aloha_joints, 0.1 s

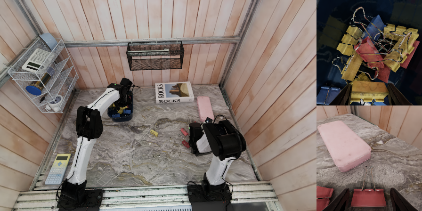R joints 9 101 19 47 44 25, 336 -368 30, 68 -59 -44, -65 -76 2, 62. L joints -20 145 132 -61 -16 -46, 536 157 50, 35 17 -92, 47 -88 1, 52. Camera -142 -72 857, 64 -1 -77, -4 -100 -2
[-0.348, 2.526, 2.297, -1.057, -0.281, -0.806, 0.58, 0.152, 1.771, 0.332, 0.819, 0.760, 0.434, 0.70]

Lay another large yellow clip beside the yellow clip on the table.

[-0.362, 2.492, 2.405, -1.201, -0.290, -0.817, 0.48, 0.202, 1.343, 0.367, 0.320, 0.780, 0.479, 0.70]
